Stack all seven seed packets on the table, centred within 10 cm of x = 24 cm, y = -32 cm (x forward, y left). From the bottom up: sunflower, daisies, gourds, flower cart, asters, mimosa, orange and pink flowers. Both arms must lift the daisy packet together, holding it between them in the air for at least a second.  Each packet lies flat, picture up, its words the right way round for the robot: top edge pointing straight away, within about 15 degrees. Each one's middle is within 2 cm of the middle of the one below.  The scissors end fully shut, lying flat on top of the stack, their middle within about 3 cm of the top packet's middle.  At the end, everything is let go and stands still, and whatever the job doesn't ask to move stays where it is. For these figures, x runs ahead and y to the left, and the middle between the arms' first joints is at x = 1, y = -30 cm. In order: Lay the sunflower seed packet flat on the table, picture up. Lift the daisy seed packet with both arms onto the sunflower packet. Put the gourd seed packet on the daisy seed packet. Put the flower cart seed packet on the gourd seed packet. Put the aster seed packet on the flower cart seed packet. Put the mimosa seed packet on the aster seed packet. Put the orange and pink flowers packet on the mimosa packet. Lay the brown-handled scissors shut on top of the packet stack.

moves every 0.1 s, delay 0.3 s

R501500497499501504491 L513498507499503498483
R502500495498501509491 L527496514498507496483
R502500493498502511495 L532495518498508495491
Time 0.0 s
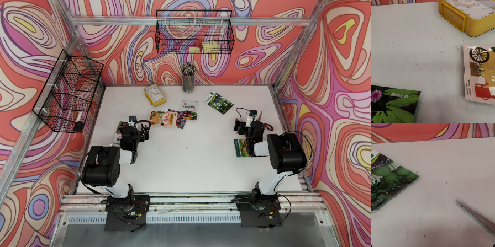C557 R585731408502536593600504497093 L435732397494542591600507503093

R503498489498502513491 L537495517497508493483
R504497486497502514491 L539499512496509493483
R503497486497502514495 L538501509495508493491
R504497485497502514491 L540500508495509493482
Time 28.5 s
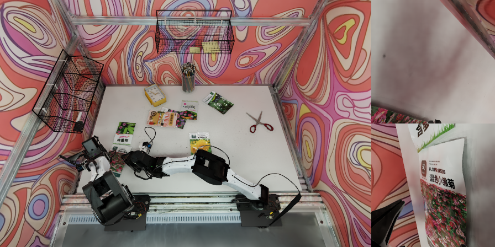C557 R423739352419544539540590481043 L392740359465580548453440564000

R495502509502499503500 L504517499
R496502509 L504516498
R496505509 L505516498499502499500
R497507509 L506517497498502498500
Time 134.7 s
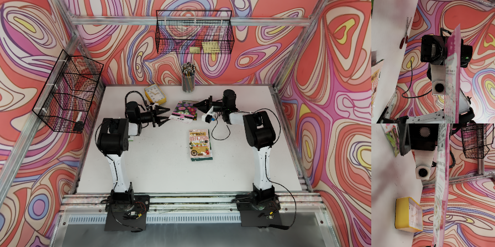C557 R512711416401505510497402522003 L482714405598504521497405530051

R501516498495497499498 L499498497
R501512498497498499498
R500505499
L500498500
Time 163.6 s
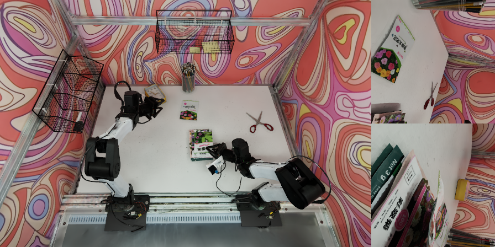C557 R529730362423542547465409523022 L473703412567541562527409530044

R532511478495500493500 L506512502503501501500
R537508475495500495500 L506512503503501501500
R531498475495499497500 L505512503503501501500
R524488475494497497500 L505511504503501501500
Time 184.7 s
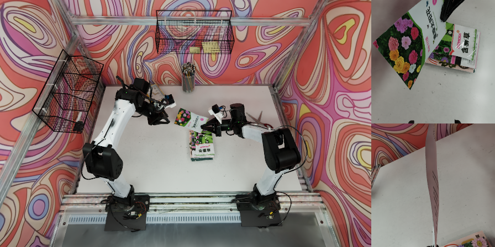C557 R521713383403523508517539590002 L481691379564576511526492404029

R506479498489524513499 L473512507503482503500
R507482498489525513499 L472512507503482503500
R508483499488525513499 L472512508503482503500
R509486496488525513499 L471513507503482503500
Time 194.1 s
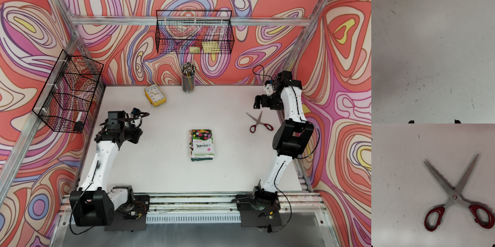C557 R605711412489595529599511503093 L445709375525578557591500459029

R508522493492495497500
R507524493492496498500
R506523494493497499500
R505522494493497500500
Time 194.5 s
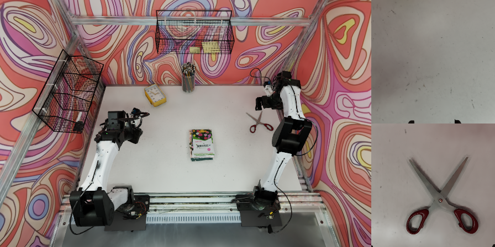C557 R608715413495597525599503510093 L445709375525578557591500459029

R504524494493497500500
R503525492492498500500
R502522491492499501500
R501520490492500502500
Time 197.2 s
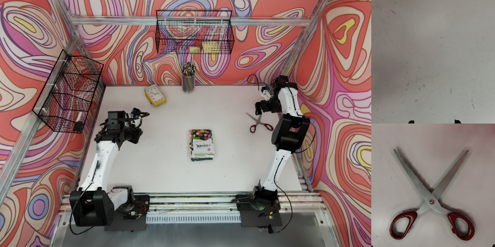C557 R611725413497598518599500514093 L445709375525578557591500459029

R497526525505500499500
R498522522505500499500
R498517516503500499500
R497518511
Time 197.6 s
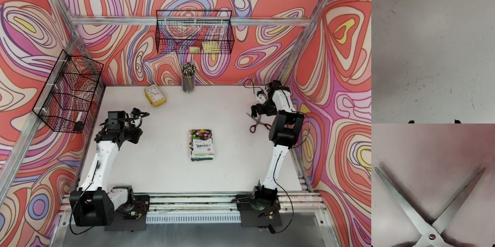C557 R610739418496599515599502513093 L445709375525578557591500459029

R496519507
R496519506
R497521504
R497521503
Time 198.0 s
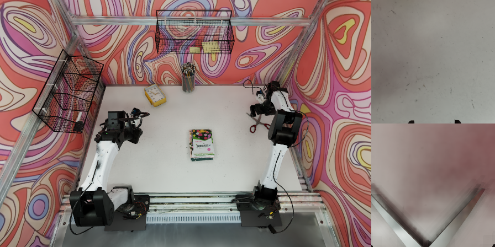C557 R611742421497598518599501513093 L445709375525578557591500459029

R497521503
R497521503
R497519503
R496516503
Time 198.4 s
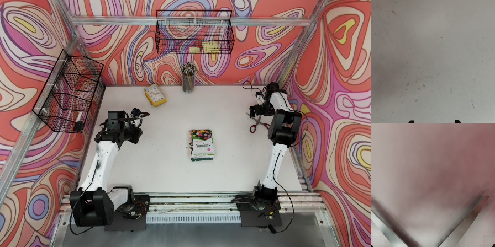C557 R611745422497598518599501513093 L445709375525578557591500459029

R496513503
R497511503
R496511502
R496511502
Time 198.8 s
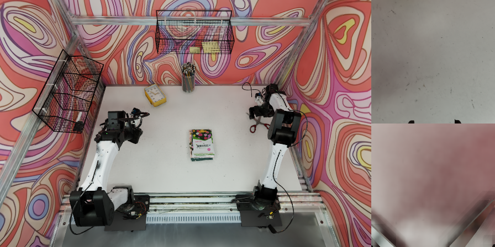C557 R611747422497598519599501513093 L445709375525578557591500459029

R497510501
R497509501
R498509500
R498509500
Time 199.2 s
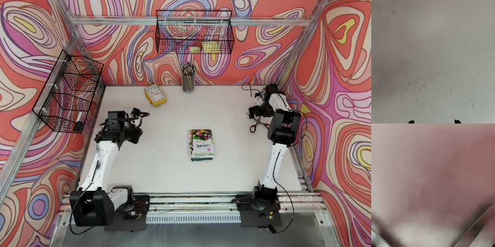C557 R610748422497598519599500513093 L445709375525578557591500459029

R498509500
R498509500
R498509500
R498509500
R498509500
R498509500
R498509500
R498506500499500500482
R498503500499500500482
R498502499498500500471
R499502498498500500480
R500502497498500500490
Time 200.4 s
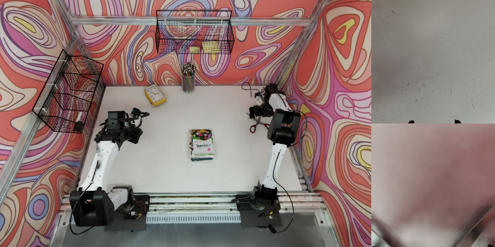C557 R610748423497598520599500513081 L445709375525578557591500459029

R501502497
R501502497
R501502497
R501502497498500500481
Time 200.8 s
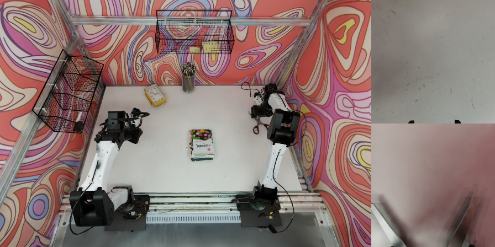C557 R609748423497598520599500513057 L445709375525578557591500459029

R501502498499500500481
R501502497499500500489
R501502497
R501502497
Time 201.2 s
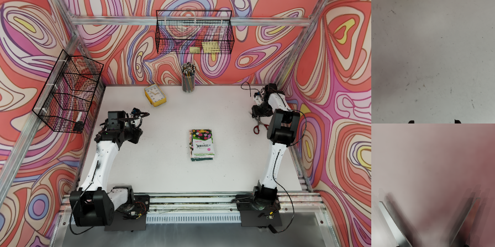C557 R609748424497598520599500513043 L445709375525578557591500459029

R501502497
R501502497499500500481
R501502497499500500481
R501502497499500500490
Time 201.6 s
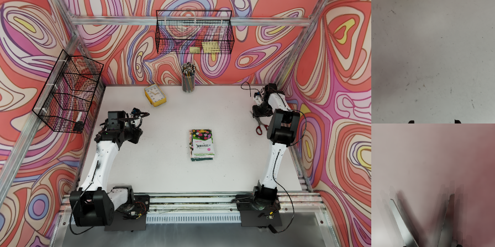C557 R609748424497598520599500513038 L445709375525578557591500459029

R501502497
R501502497
R501502497
R501502497499500500488
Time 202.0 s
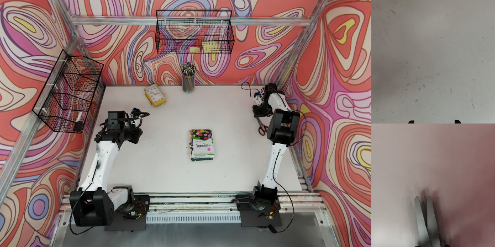C557 R609748424497598520599500513020 L445709375525578557591500459029

R500502497499500500488
R500502498499500500493
R500502498499500500495
R501502497499500500495
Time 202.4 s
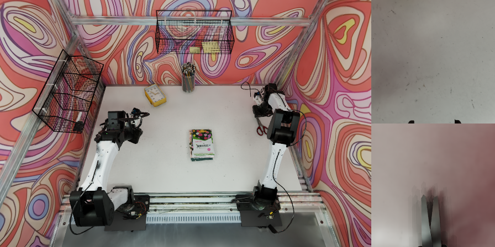C557 R609748424497598520599501514014 L445709375525578557591500459029

R501502497499500499495
R500502498
R500502498
R500502498
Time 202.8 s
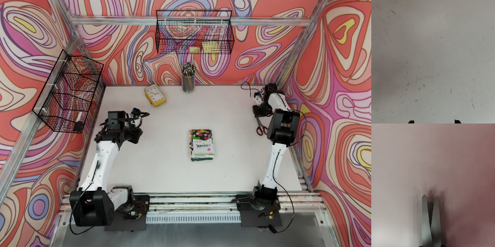C557 R609748424497598520599501513014 L445709375525578557591500459029

R501502498
R501496498
R500490498
R500476498
R501462498
R487455501500501500490
R475451507503501500490
R463454507504501500490
R468460507504501500490
R467458508506502499490
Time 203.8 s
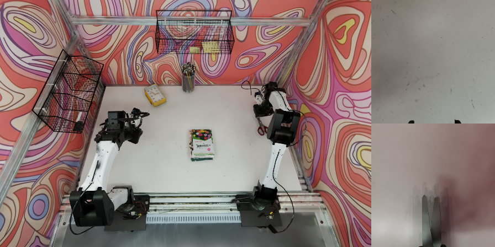C557 R608744421497599514599501513014 L445709375525578557591500459029

R468454508508504499490
R465453508509505499490
R460450507510504499490
R457447506511504499490
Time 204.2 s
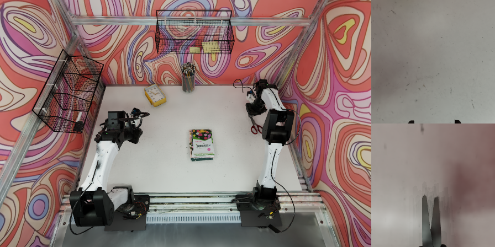C557 R597741420496600509599503514014 L445709375525578557591500459029

R460446505511504500490
R461449503511505500490
R461451500510505500490
R464453500511505500490
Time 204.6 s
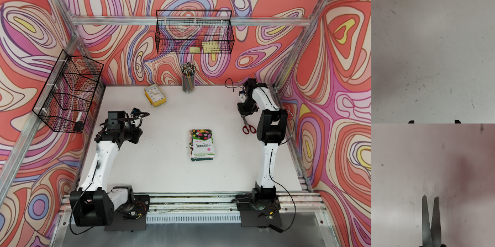C557 R584739418497600507599502513014 L445709375525578557591500459029

R462454498511505500490
R461456495511505501490
R465460494510505501490
R464463492509505501490
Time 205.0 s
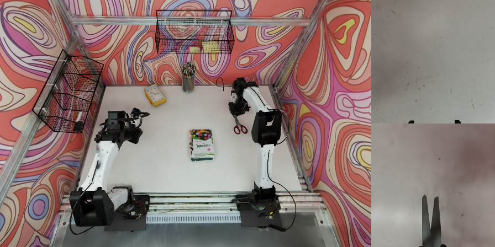C557 R571735416499600507599500511014 L445709375525578557591500459029

R463464491510505501490
R467464491510505502490
R465464489510505502490
R464464490511505503490
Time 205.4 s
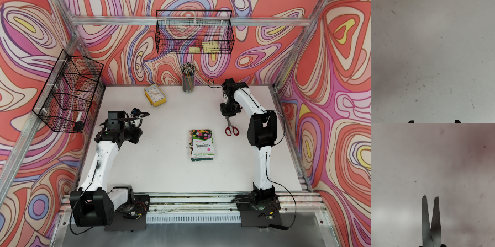C557 R560733411500600508600499509014 L445709375525578557591500459029

R468466492511505503490
R466469490512505503490
R464470490513506504490
R468469493513506504490
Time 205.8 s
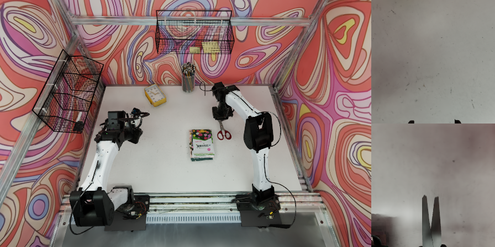C557 R549732405502600507600497508014 L445709375525578557591500459029

R466470492513505505490
R468472492513505505490
R470473490512504505490
R478471498512504506490
